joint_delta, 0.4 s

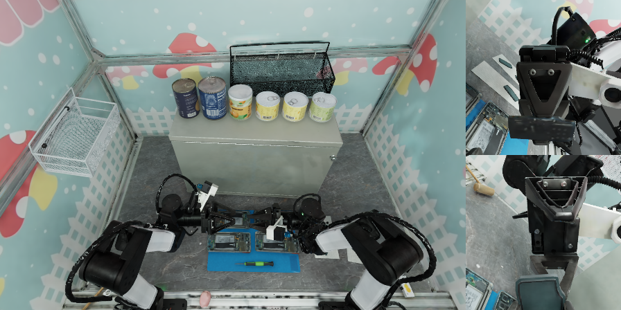R joints 30 101 28 73 -61 -44, 234 1 164, -1 100 -1, 72 2 70, 26. L joints -18 92 24 68 73 -44, 242 66 176, 1 -100 0, -71 -1 71, 77. Camera -91 35 908, 62 3 -78, 2 -100 -3

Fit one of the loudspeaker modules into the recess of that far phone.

R503493502502509498496 L501491500476499513501
